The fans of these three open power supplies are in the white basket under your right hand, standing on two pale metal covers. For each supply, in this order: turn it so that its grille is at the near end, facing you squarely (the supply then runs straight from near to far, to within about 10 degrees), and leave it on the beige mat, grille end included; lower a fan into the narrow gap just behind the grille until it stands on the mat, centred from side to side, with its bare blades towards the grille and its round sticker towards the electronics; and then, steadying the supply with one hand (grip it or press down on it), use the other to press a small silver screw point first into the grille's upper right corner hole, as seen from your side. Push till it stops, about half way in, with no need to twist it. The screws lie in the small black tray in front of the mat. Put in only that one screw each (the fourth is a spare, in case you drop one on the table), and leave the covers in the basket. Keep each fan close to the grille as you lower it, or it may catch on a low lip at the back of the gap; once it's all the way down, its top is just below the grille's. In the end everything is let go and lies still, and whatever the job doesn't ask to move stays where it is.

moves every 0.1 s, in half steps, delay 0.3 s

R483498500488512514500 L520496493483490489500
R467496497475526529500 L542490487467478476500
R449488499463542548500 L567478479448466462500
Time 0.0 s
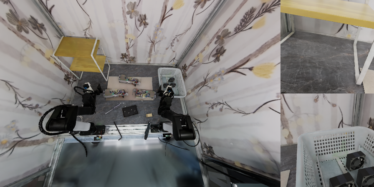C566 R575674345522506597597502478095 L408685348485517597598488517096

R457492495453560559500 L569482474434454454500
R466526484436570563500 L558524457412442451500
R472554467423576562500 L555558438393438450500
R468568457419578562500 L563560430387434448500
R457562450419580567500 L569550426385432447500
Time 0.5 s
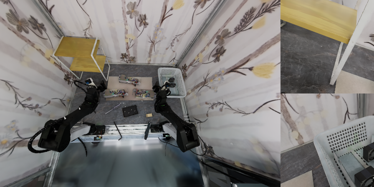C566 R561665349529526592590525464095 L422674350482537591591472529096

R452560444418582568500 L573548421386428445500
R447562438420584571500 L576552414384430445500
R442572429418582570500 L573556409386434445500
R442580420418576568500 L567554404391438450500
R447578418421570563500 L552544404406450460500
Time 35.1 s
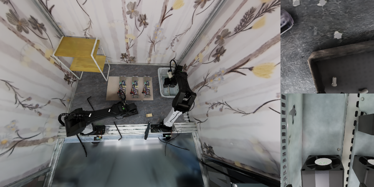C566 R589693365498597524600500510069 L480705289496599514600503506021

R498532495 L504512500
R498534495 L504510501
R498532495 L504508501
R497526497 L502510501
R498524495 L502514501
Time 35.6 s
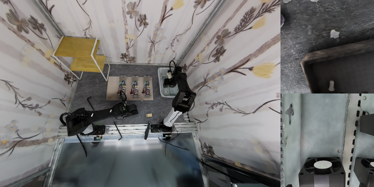C566 R589696365498597524600500510069 L481707289497599514600503505021

R497524492 L500512500
R497524492 L502510501
R497522492 L502506501
R499518493 L502506501
R500514496 L500504500
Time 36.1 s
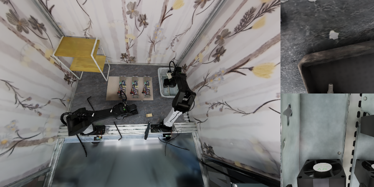C566 R589697365498597525600499510069 L481708289497599515600502505021

R499510497 L500504500
R500508500
R500506500
R500504500
R500504500
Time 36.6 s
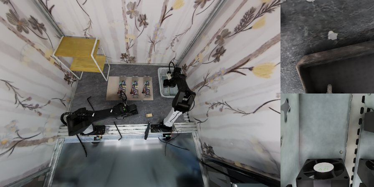C566 R589698364498597524600500509069 L481709289498599515600502504021

R500504500
R500504500
R500504500
R500504500
hold
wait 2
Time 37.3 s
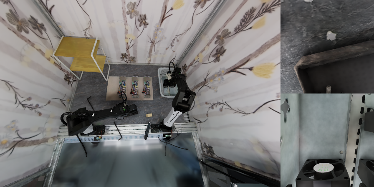C566 R589699364498597524600500509069 L481709289498599515600502503021

hold
hold
R498498499500500500478 L496506499
R494498500500500500478 L494512498497500503500
R496498500500500500487 L494512498
R496498499500500500493 L494510498
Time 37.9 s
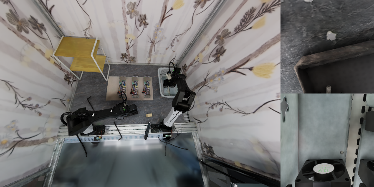C566 R589699364498597524600500509059 L481709289498599515600502503021

R498460499500500500493 L494510498497500503485
R501420498500500500493 L494510498497500503485
R500368500 L493510497498500506493
R500336496 L491510496498500506500
R475336471497502503490 L493484497
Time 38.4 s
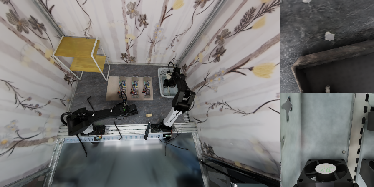C566 R588696365498597523600500509054 L482709289499599515600501503005

R451350446490504504490 L493456497
R403416409483506510490 L501442498504500484500
R370456389482508512490 L521432502513500458500
R353490378486512514490 L540434508523500427500
R356492388494516515490 L555442509529502408500
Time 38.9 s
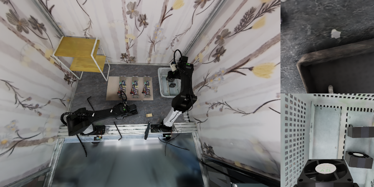C566 R583665366498596529600499509054 L479708288495599513600505503005

R367504401502522516490 L568454514527502412500
R377518416506524517490 L578452521525502417500
R399534435508526518490 L581446528519500437500
R417538456510526517490 L571444527515500452500
R440542482512522513490 L561444525511500463500
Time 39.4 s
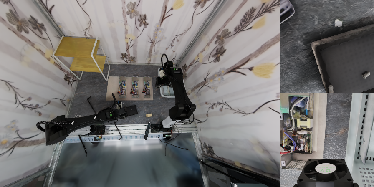C566 R552668342491598518599508507054 L478705285528593524596471500005

R454542497513518512490 L548452519508500471500
R466540510514512508490 L539456516506500474500
R475536514513510505490 L535458514507500477500
R485516516513506505490 L532462513506500481500
R493500517514504503490 L524470510504500484500
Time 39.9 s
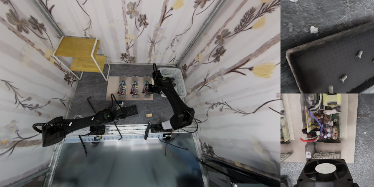C566 R539680333487598517599513498054 L483703287539588528592460499005

R499494513512504503490 L517482507501500492500
R501494507508502501490 L510486506
R501496503506502500490 L507490503
R502494501506502500490 L506492502
R502494501506502502490
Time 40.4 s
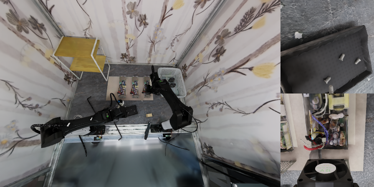C566 R537683335486597520599515496054 L486700288546584529588453498005

R502492501
R501492503
R501496503
hold
L498504499
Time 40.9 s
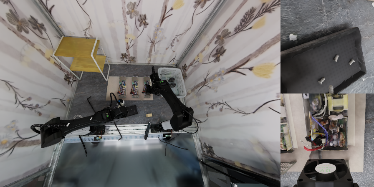C566 R537682335486596523599515496054 L487698289547583530588452498005

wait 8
R503506499
R504512500500498500490
R506516500
R508516501
R509514504
R509512504503496499490
R506512502503494499490
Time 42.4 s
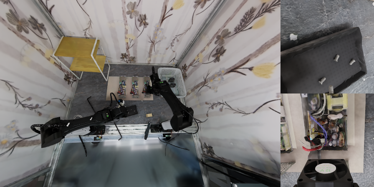C566 R537684335486596522599515495054 L487699289546584529588452498005

R502512501504494501490
R503514499504494501490
R501512496504494501490
R501510498504494501490
R498506499506496502490
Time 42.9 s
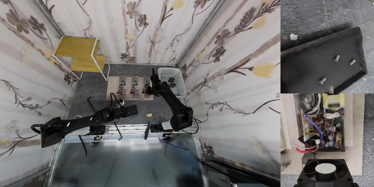C566 R538688334486597522599515496054 L487699289546584529588452498005

R498508499504496500490
R499510497504496500490
R499510497504496500490
R499512497
R499512497
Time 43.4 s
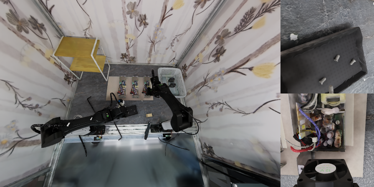C566 R539691333486596522599515497054 L487699289546584529588452498005

R499512497502496501490
R497514497
R497516497
R498516495
R497518497
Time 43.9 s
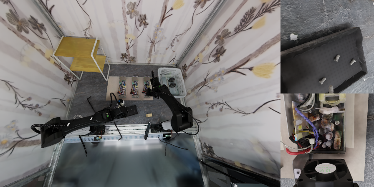C566 R539694333485596524599516498054 L487699289546584529588452498005

R497518497
R497518497
R498518499
R497518501
R497516501
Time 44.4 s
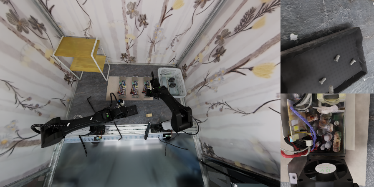C566 R539696333485596525599516498054 L487699289546584529588452498005

R497514501
R498514499496494499490
R498514499496494499490
R498512499
R500506500
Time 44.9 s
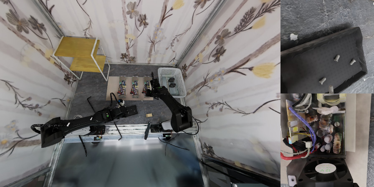C566 R539697333485596525599516498054 L487699289546584529588452498005

hold
hold
hold
hold
R498504499
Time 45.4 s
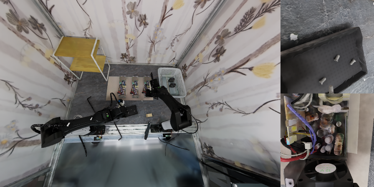C566 R538698333485596523599516501054 L487699289546584529588452498005

R496510499
R496510499500502500514
R498506499500502500511
R497502501500502500508
hold
hold
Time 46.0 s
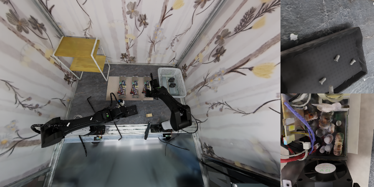C566 R538700333485596523599516501065 L487699289546584529588452498005

hold
hold
hold
R499474502
R499448502
R498428514503492499495
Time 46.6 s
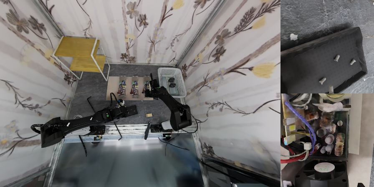C566 R538700333485596523599516501065 L487699289546584529588452498005

R498414527504484500495
R500436558508456497482
R504466586509430493484
R506496608511412489476 L535500514501498498500
R504506614513400488484 L570498530
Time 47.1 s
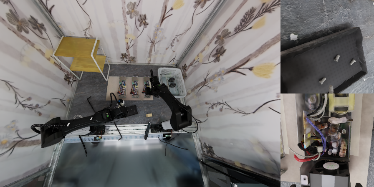C566 R536689338483595526598516507054 L487699289546584529588452498005

R496496617516394492475 L613496550
R493486618520390493483 L641484561504498491500
R495488604519396495483 L655480565505498487500
R498496581515404495492 L656482563504498489500
R500510543506428496492 L652486561504498491500
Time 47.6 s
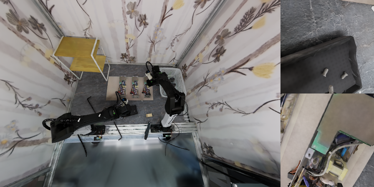C566 R537691365476594523582507557014 L499701295543586529589455500005

R500520517501448498500 L648490560501498492500
R501530492496468499500 L624496550
R501532487496480500500 L605500545
R506532485495490502500 L567506536
R507538483491494501500 L544508531
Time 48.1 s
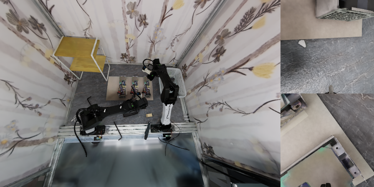C566 R536694378471594518553500585000 L532699310549581532586449500005

R512544477486496498500 L516512530
R516552470481498494500 L508512533
R519566463475498492500 L501512541
R523580453470498490500 L497512544
R525580454470500490500 L497510529
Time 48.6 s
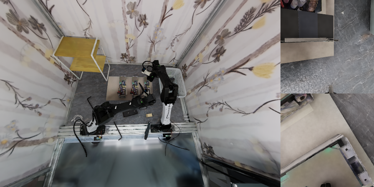C566 R536697377470594517550500587000 L543699316548581532586449501005

R525580454470500490500 L499506513
R523580453470500490500 L504504500498506499500
R523580453470500490500 L505502498
R525578454470500490500 L507502499
R525580454470500490500 L507502499
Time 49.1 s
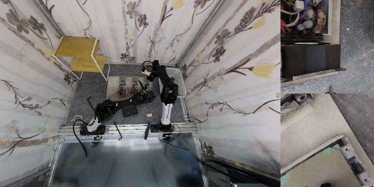C566 R536697377470594517550500587000 L542701322547582532587450502005

R523578453470500490500 L504500500
R523580453470500490500 L504500501
R523578453470500490500 L503498503
R523578453470500490500 L503498503
R523578453470500490500 L502498505
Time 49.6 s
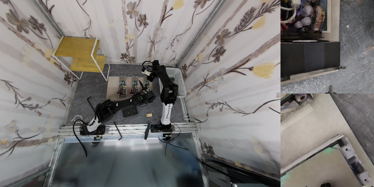C566 R536697377470594517550500587000 L542701322548583531587450501005

R525580454470500490500 L500498504
R525578454470500490500 L500496504
R523578453470500490500
R523578453470500490500
R523580453470500490500
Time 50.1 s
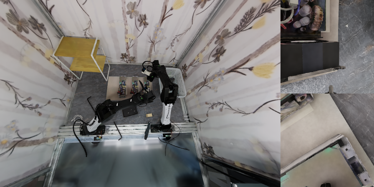C566 R536697377470594517550500587000 L542701322548582530586449501005

R523580453470500490500
R525580454470500490500 L501498503
R525580454470500490500 L501500507
R523580453470500490500 L503500510
R523580453470500490500 L502502512
R525578454470500490500 L500506511
R525578454470500490500 L501508509
R523580453470500490500 L499508504
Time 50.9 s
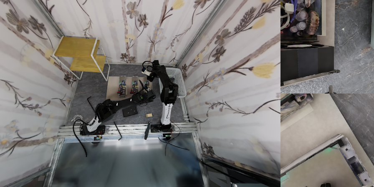C566 R536697377470594517550500587000 L543700324549581531586448501005

R525580454470500490500 L496508500
R525580454470500490500 L493510497
R523580453470500490500 L493510495
R523578453470500490500 L493510495
R523580453470500490500 L493510497
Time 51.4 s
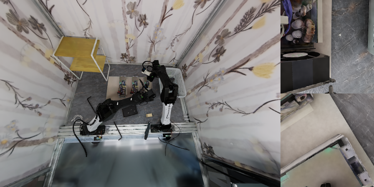C566 R536697377470594517550500587000 L544700325550581532585448500005

R525578454470500490500 L493508497
R525580454470500490500 L494506498
R523578453470500490500 L496504499
R523578453470500490500
R523578453470500490500
R525578454470500490500
R523578453470500490500 L499500504
